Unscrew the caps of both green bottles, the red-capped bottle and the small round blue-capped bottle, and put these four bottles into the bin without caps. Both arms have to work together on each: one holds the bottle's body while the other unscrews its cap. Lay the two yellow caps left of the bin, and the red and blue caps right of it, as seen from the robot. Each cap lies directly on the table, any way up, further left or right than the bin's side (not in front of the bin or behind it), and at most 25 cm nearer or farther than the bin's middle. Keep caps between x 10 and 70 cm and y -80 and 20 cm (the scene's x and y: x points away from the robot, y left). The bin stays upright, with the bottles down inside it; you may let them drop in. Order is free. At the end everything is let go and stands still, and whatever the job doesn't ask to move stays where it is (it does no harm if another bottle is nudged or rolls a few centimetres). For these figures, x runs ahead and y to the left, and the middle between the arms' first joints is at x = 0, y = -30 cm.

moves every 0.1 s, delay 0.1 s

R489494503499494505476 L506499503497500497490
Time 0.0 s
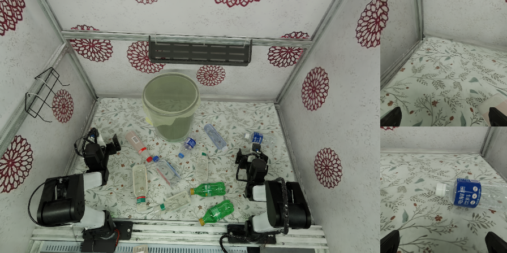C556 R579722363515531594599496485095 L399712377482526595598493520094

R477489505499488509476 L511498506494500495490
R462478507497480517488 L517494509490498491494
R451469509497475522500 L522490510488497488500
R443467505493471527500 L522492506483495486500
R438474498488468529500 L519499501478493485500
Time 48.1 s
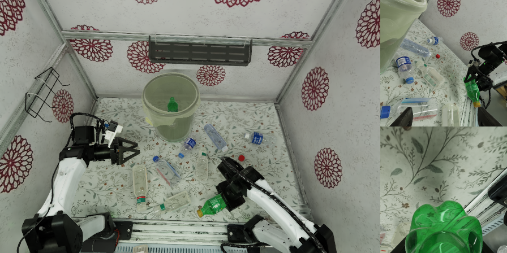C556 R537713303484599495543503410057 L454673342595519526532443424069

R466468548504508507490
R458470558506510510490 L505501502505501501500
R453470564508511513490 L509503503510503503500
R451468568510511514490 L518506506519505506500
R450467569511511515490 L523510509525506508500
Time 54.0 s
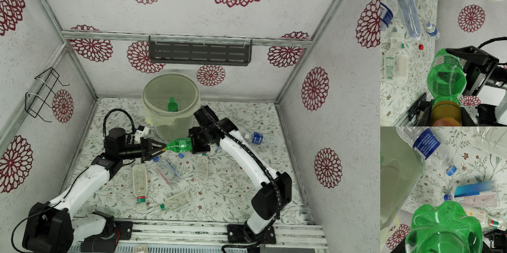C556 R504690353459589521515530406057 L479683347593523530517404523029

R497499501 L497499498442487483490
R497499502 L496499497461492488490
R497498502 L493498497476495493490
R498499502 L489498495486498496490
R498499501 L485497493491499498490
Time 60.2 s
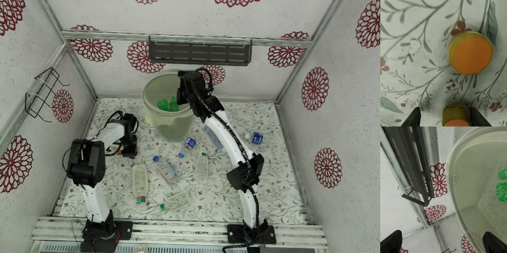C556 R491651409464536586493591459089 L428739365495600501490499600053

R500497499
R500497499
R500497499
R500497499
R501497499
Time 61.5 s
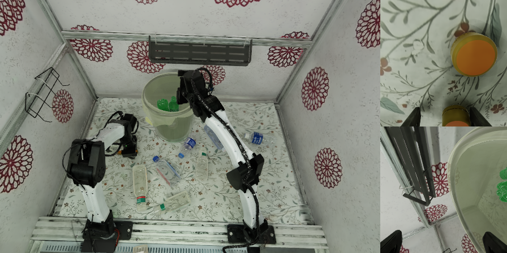C556 R491650409464536586493591459089 L428740365495600500490499599053

R505495486499496497488 L500487501
R509491474497492494488 L500476501
R516490452496487489493 L501457503
R521485437496483485500 L501441506
R525497427494482481500 L501432504504503499500
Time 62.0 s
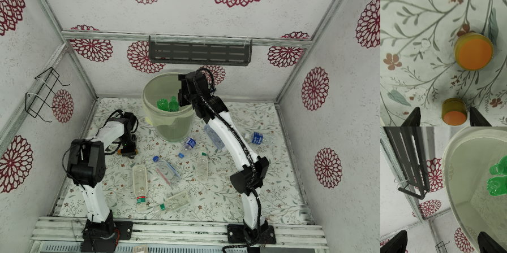C556 R493648398459542581504589455078 L428733365494600498490501599053

R525510425493482479500 L501430499503505500500
R522540430490483475500 L503441494505516502517
R518559436487484472500 L505451492507526505517
R515573448487485471500 L509464491513541510509
R515579457487486470500 L513470495519553514500
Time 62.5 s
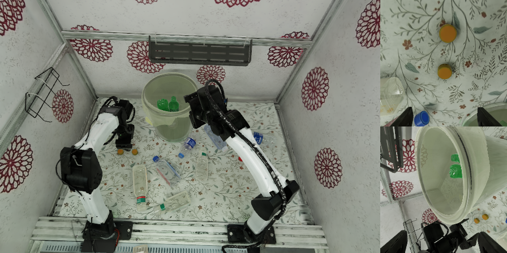C556 R501656371458561567535579450078 L429712365494600507508493599069

R514584469488487471500 L516474498524561517500
R512583479490489472500 L520474505529565518500
R509582491491490474500 L525471509533566520500
R506582500492491475500 L530468510535566521500
R502585509492492477500 L536463511538565521500
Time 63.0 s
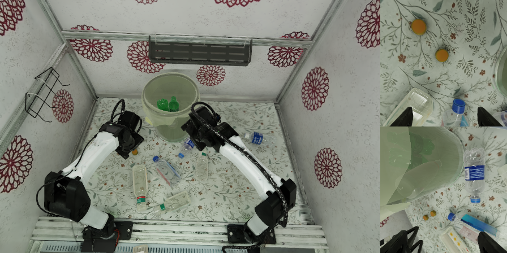C556 R503686362471582550564555447078 L439707358495593538577480560069

R501589513492493478500 L540460510540564521500
R501578513493494482500 L545457506543563522500
R501565512495495486500 L550455503545562522500
R503541508498496491500 L555451499547561521500
R505525504499498494500 L559448496548559521500
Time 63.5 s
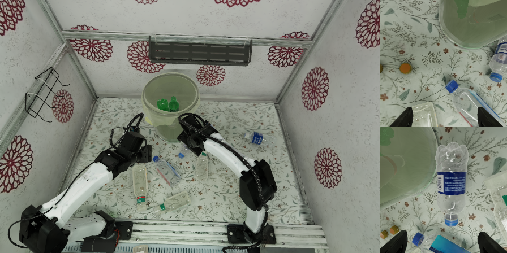C556 R501712366483590539577537448078 L456699351521572566597492477069

R506515502500499495500 L561446491549557519500
R507513501499500495500 L563445485550555517500
R507514500499501495500 L557448484546548513500
R508514499498501495500 L552449483543542510500
R507514499498501495500 L537455492532528504500
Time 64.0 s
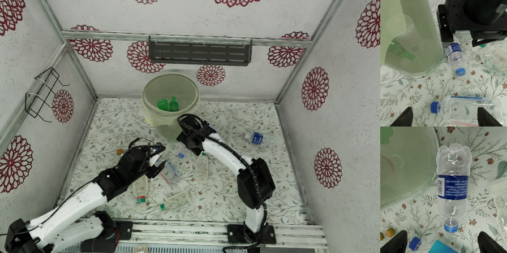C556 R502713367483590541578537450078 L477689341554550568560534428069

R506512498498500496500 L524462498523517500500
R504508498 L514468502516509496500
R502503498 L511472503512505495500
L509474503510504494500
L508474503509503493500
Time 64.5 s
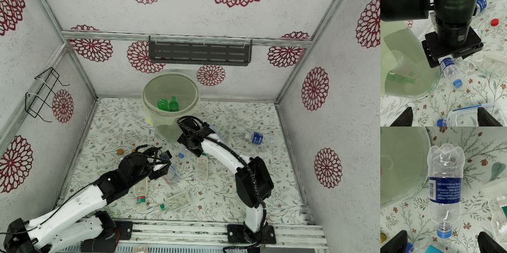C556 R503716366486591539579534449078 L481686340560544567549546426069

L508476502508503493500
L506480502507502494500
L505486502505501496500
L503493501502500498500
L501497500
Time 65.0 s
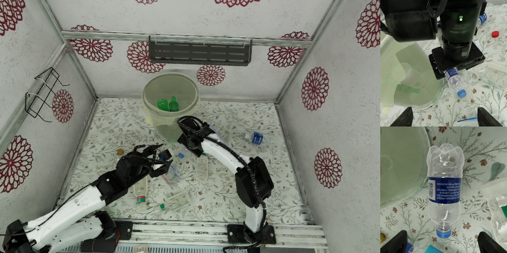C556 R503716366487591539579533449078 L483680340564535568550548428069

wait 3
R499506503499501500500
R497513506
R496522510499501499500
R494525513500502499500
R494524515
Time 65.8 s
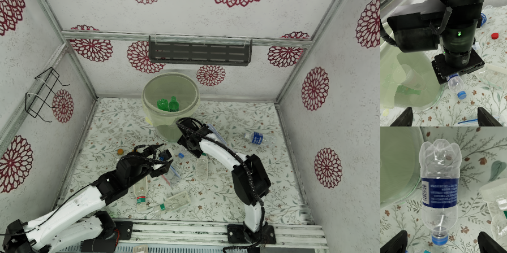C556 R503723367489593535580529448078 L483679340564535568550548428069

R493521517502502501500
R493518518503501502500
R493518517503501503500
R493514516503501503500
R494511514503501503500
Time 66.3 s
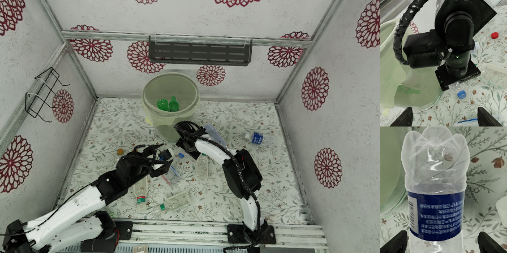C556 R501733370490593535580528448078 L483680340564536568549548428069

R496507511503501502500
R498502509503501502500
R499499508
R500499506
R501499505
